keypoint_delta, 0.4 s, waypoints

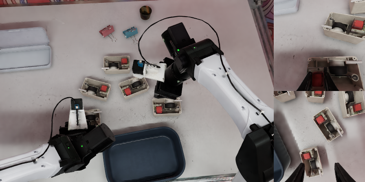R 86 749 319, -33 94 6, 18 0 98, 52. L -166 823 228, -19 69 70, 98 15 12, 20. Camera 878, 2 93 38, 100 -2 0

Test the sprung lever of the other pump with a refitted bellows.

R500500500499500495500500504 L488495501517499499529510501
